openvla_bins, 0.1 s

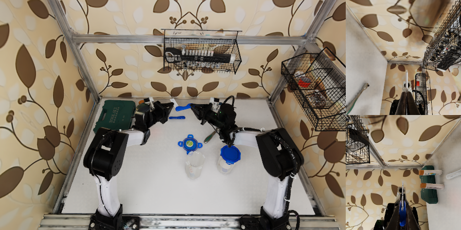R 96 -42 910, -76 -48 44, 1 67 74, 8. L -7 -50 918, 69 -51 51, 3 -69 -73, 2. Camera 885, 0 -64 -77

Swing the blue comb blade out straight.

128 129 128 127 137 139 0 126 128 130 127 118 117 0
